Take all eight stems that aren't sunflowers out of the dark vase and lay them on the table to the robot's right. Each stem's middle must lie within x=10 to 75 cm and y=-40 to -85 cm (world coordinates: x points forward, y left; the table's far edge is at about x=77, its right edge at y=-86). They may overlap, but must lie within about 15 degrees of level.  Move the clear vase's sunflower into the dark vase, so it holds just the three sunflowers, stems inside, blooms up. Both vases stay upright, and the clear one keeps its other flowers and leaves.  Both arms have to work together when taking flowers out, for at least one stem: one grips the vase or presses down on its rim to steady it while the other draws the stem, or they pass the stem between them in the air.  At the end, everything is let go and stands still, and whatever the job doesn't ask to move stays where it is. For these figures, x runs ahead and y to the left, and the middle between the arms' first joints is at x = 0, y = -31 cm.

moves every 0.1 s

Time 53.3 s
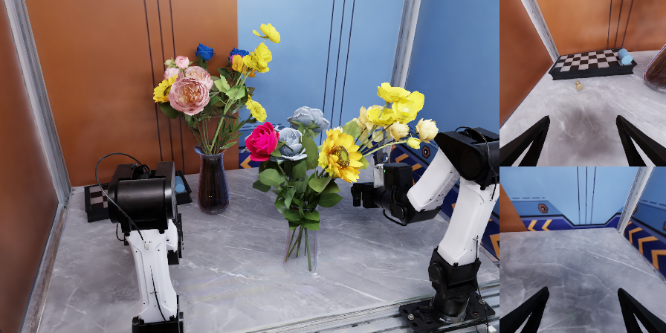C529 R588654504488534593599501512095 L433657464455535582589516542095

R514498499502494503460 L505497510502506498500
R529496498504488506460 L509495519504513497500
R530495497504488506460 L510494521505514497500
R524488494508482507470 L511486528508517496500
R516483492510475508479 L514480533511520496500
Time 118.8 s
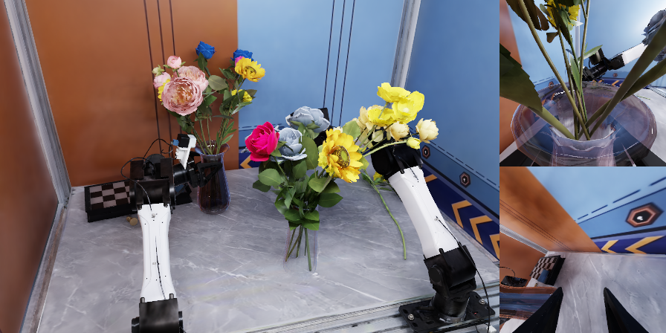C529 R517644553421534550559562551057 L475637515588486546547499412069

R464428483524485530500 L500507500
R467431480523485529500 L501507500
R471439475522485528500 L501507500
R473446472521485527500 L501507500
R477453467520485527500 L500507500
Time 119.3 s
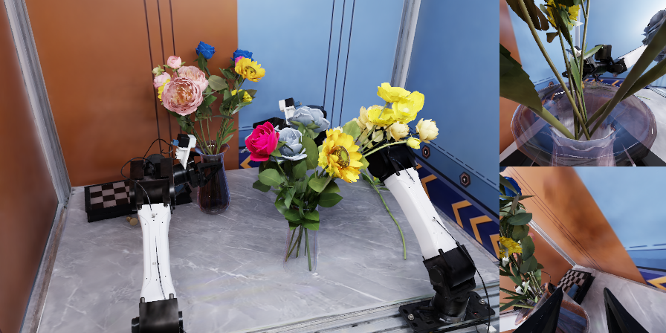C529 R504625548409497542530565570057 L475637515588486546547499412069

R480455464520485526500 L500507500
R484454460520486526500 L500507500
R487451458521486526500 L500507500
R491447455522487527500 L500507500
R495445452523487528500 L500507500
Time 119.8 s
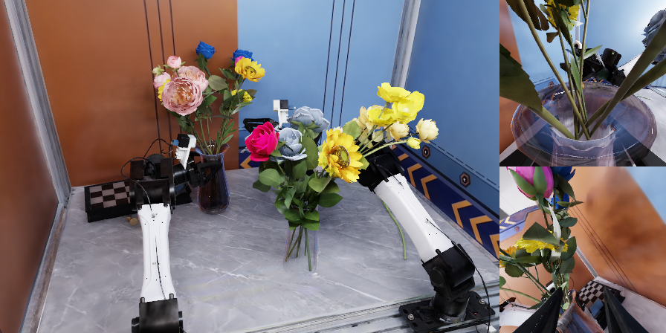C529 R495616537410466526502558581057 L475637515588486546547499412069

R501455462519491521500 L501507500
R506466473514494514500 L501507500
R509477485510498508500 L501507500
R509483491508499506500 L500507500
R508486494507500504500 L500507500
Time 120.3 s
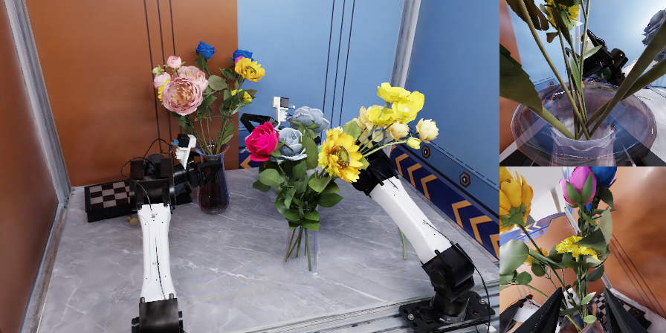C529 R494608530413453516489550586057 L475637515588486546547499412069

R507488495506500503500 L500507500
R505491496505500502500 L500507500
R503494496504500501500 L500507500
R502496498 L500507500
R501497499 L501507500
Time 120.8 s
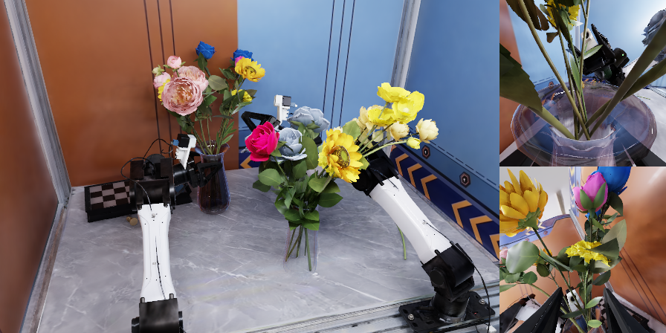C529 R495606528415450514487546588057 L475637515588486546547499412069

L501507500
L501507500
L500507500
L500507500
L500507500
L500507500
L500507500
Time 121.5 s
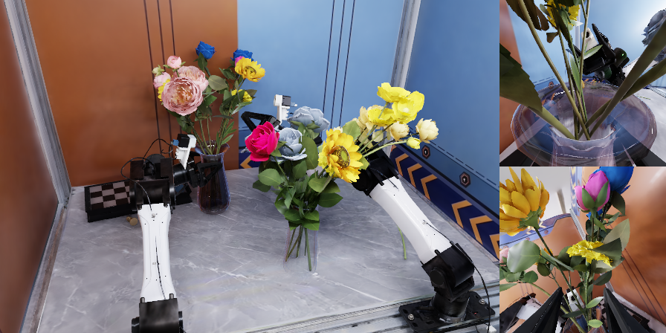C529 R495606528415450513487545588057 L475637515588486546547499412069

R497491509500502501500 L501507500
R493483517 L501507500
R488478519499503500500 L501507500
R484489521495504498500 L500507500
R482501522491505495500 L500507500
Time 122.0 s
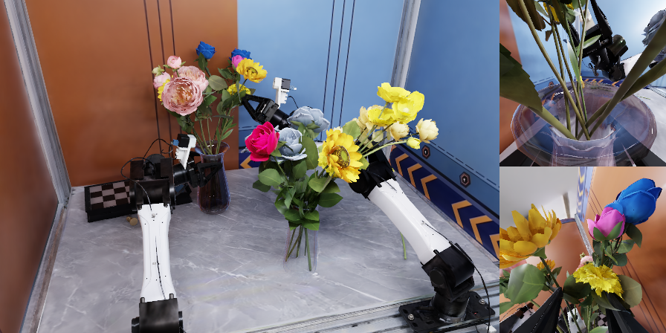C529 R493592531416446511487539591057 L475637515587486546547499412069

R480503522491506495500 L500507500
R484509518491505496500 L500507500
R488513513493504497500 L501507500
R490519509493502498500 L501507499
R491518506494501498500 L501507500
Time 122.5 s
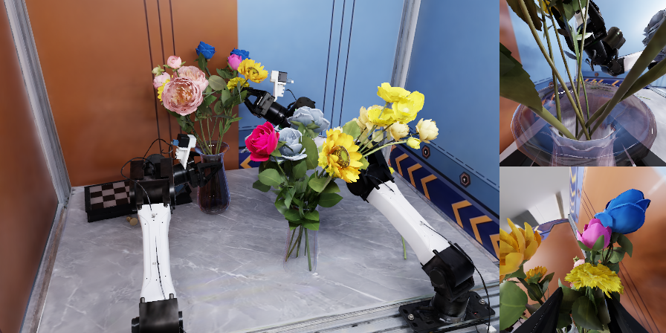C529 R492590535415450517492543590057 L475637515587486546547499412069

R491516505495501499500 L500507500
R492516504496501499500 L500507500
R493514503496501499500 L500507500
R494510501 L500507500
R497505500 L500507499
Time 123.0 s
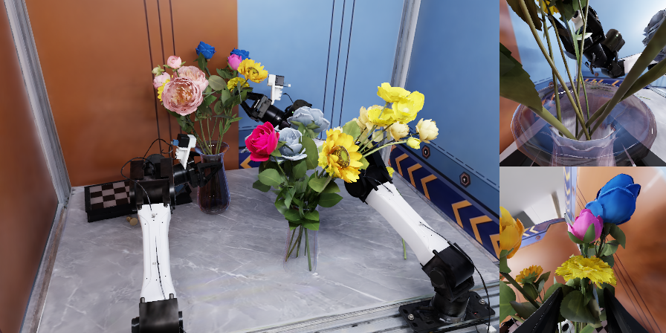C529 R490593536415451520494546589057 L475637515587486546547499412069

R499504500 L500507500
R500504501 L501507499
R500503500 L501507499
R501500500 L501507500
L500507500
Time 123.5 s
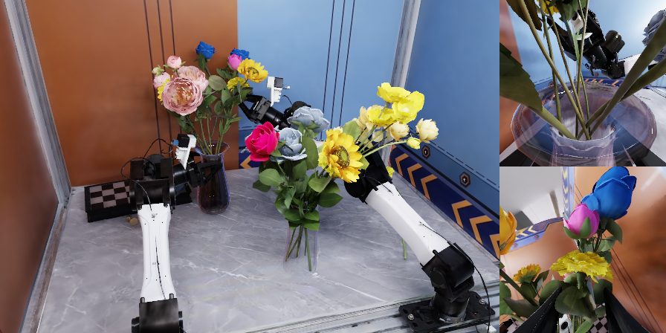C529 R489595536415452520494547588057 L475637515587486546547499412069

R501497499 L501507500
R501497499 L501507499
R501497499 L500507500
R501497499 L500507500
R501497499 L500507499
R501498499501500500527 L501507499
R500499500501500500527 L501507499
R500500500500500500515 L501507500
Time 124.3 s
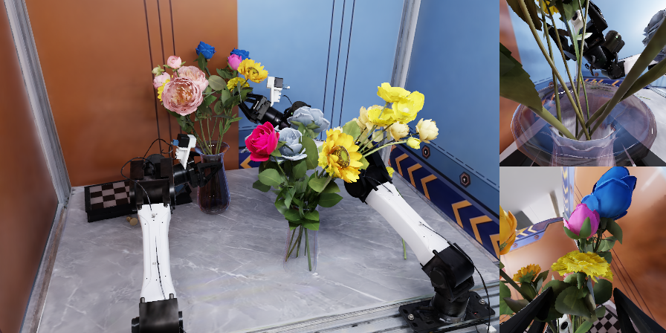C529 R489595536415452520494547588083 L475637515587486546547499412069

R499500500 L500507500
L500507499
L501507499
L501507499
L501507500
L500507500
L500507499
L500507499
L501507499
L501507500
L501507500
R499502501 L501507499
R499503501 L500507500
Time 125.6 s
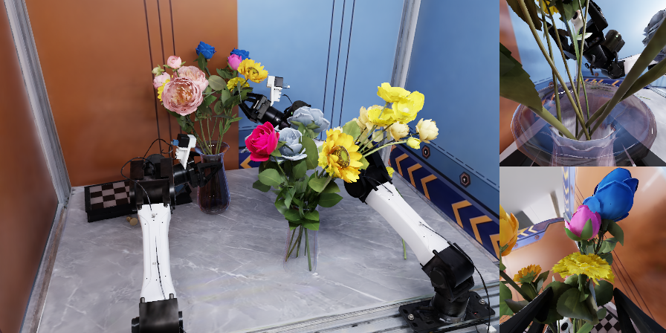C529 R489594536415452520494547588084 L475637515587486546547499412069

R499502501 L500507500
L500507500
L501507499
L501507499
L501507500
L500507500
L500507500
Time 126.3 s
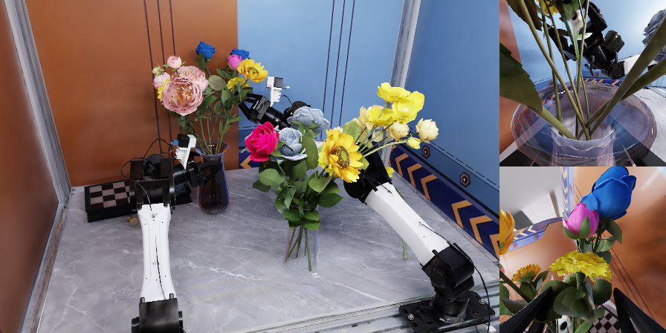C529 R489595537415452520494547588084 L475637515587486546547499412069

R498497498500500500460 L500507500
R496495497500500500460 L501507499
R494493496500500500460 L501507499
R493491497500501500477 L501507500
R495493499501501500486 L500507500
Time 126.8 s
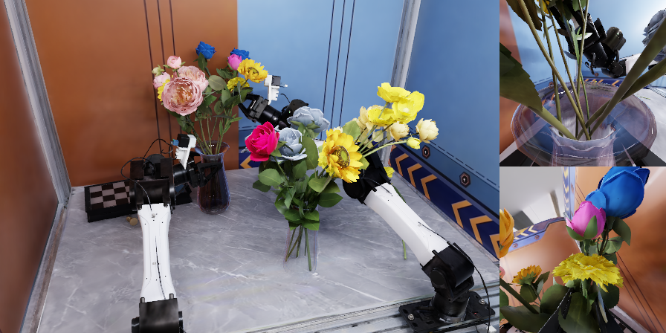C529 R487593535415452520494547588025 L475637515587486546547499412069

R498497501 L500507500
R500503503 L500507500
R500506504 L501507499
R500506504 L500507500
R500506504 L500507499
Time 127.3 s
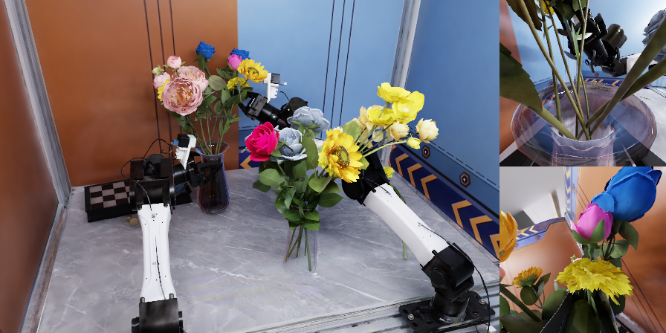C529 R486591535415451520494546588023 L475637515587486546547499412069

R501505504 L500507500
R501503503 L501507500
R501501502 L501507499
L501507499
L500507500
L501507500
L500507500
L501507499
L500507500
L501507499
L500507499
L500507500
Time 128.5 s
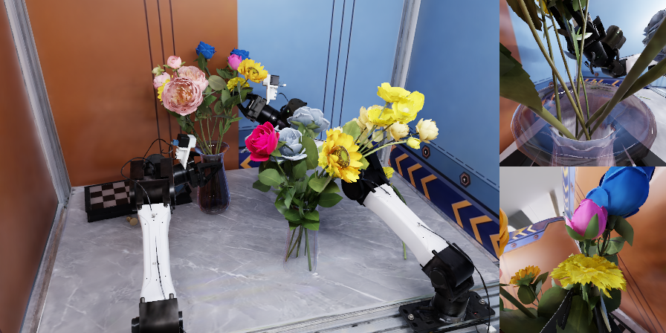C529 R486593535415452520495547588023 L475637515587486546547499412069

R500499500496499500477 L500507500
R500499500492497501477 L501507499
R500500500493498501492 L501507499
R500500500495499500495 L501507499
R510492497500500502500 L501507499
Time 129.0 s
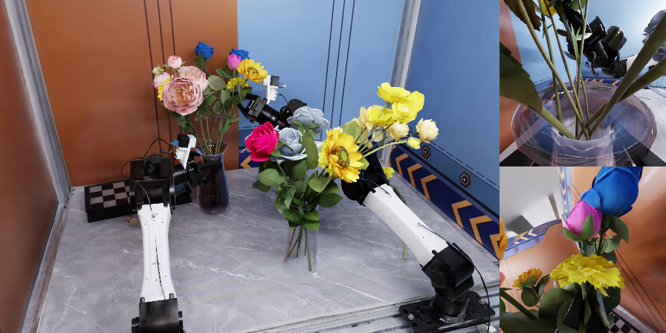C529 R486593536415451521492552585005 L475637515587486547547499412069

R519483493504501505500 L501507499
R524470492506501507496 L501507499
R528457493507501508497 L500507500
R532445500506502508497 L500507500
R537433506506503508497 L500507500
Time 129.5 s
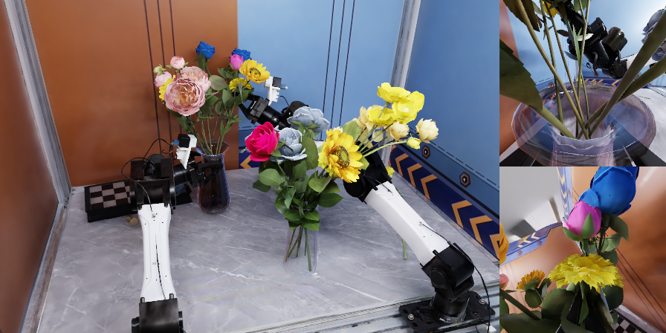C529 R487592535416450521489554583003 L475637515588486546547500412069

R537433505507504508497 L500507500
R536440505508506508498 L500507499
R527465505505505505498 L500507498
R521471503505505504498 L500507498
R521471503505505504498 L500507498
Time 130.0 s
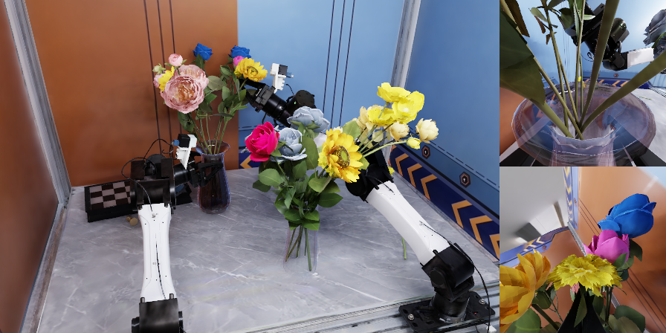C529 R491583535418447520487552584003 L475637515587486547547499412069

R522471503505505504498 L500507498
R521471502505505504498 L500507498
R520472502505505504498 L500507498
R519473501505505504498 L500507498
R517475499506504504499 L500507498497501501490
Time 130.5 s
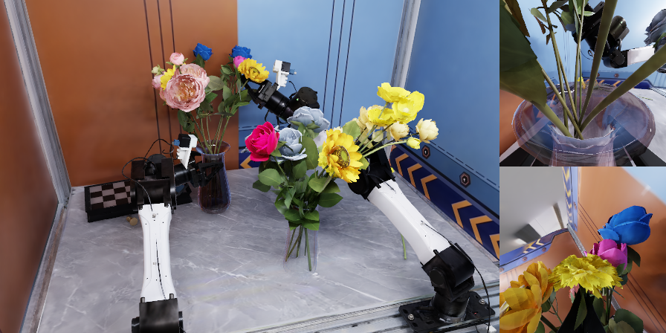C529 R494580537418446521488552584003 L476637516587485547548500412069

R511482498506504504498 L499507497497502501490
R505491497505503503498 L499508497497502501490
R501496497504502502498 L499507496497502501490
R501496497504502502498 L499507496497502501490
R501496497504502502498 L499507496497502501490
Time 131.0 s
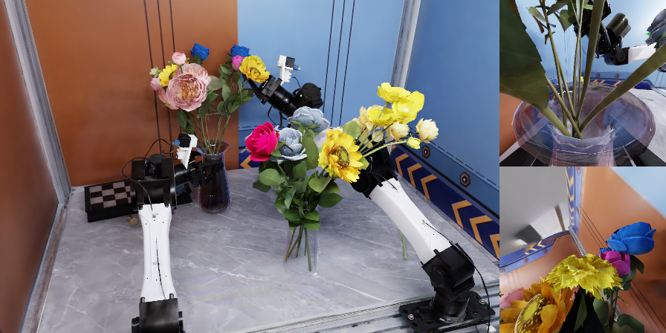C529 R496577537419445521488551585003 L476637516586485548548499413069

R501496497503502502498 L499507496497502501490
R501497498503502501498 L500507495497503501490
R500498498502502501498 L500507495497503501490
L500507495497503501490
L500507495497503501490
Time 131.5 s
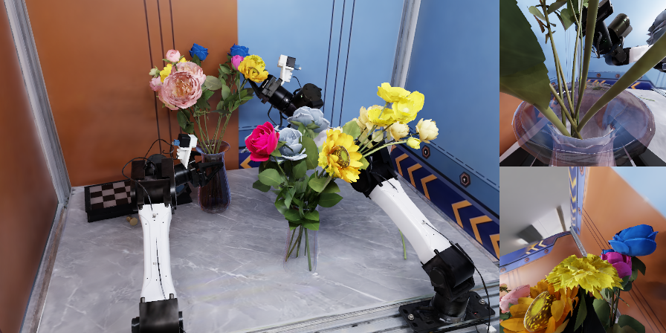C529 R497576536420444521488549586003 L475637516586485548549499413069

L500507495497503501490
L500507495497503501490
L500507495497503501490
R502495505498501499498 L500507495497503501490
R505490509495500498498 L500507495497503501490
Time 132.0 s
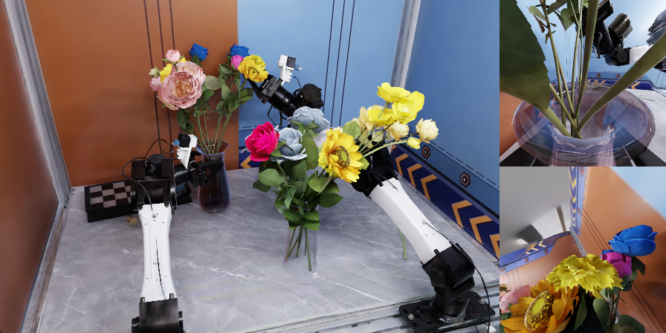C529 R496576536420444521488549586003 L475637516586485549549499413069

R510483513493502498498 L500507495497503501490
R516477516490503499498 L500507495497503501490
R525473518489503502498 L500507495497503501490
R534468518490502504498 L500507495497503501490
R541468519490501507498 L500507495497503501490
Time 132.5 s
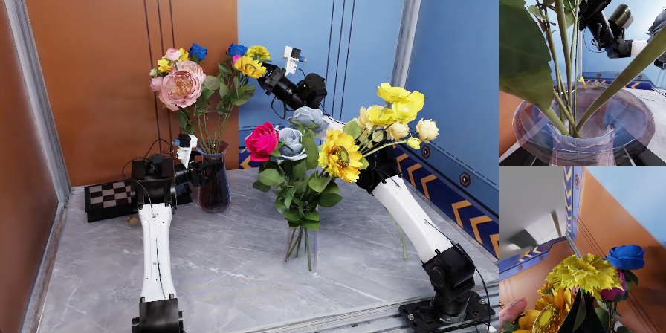C529 R501569540423444530494553584003 L476637516586485549549499413069

R543473519489499508498 L500507494497503501490
R544477518489499509498 L500507494497503501490
R544481517489498508498 L500507494497503501490
R531491513490496506498 L500508494497503501490
R523500512489493503498 L500507494497503501490
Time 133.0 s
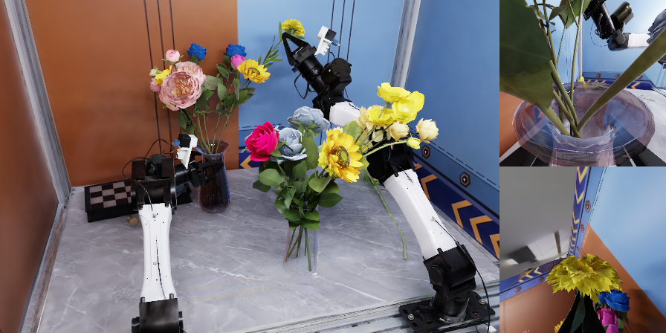C529 R526551546439430538499549587003 L476637516586485549549500413069

R508514513484488501499 L499507495497503501490
R491526514481483498499 L499507495497503501490
R490526514480481497499 L500508495497503501490
R492524514481480496499 L500508495497503501490
R497521515481481496499 L500507495497503501490
